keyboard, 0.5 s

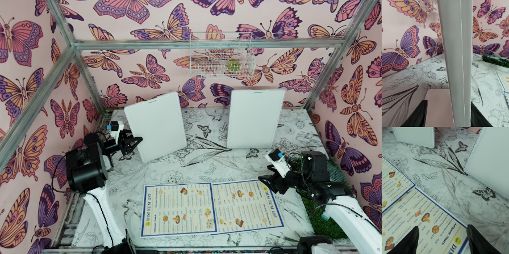R 278 731 378, -56 63 54, 71 3 71, 60. L -233 748 570, 89 -1 46, 45 -15 -88, 45. Camera 888, 0 77 64, 100 0 0

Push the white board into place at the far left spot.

R> d7 f7 s3 k1 e3 l4 L> a10 f1 w34
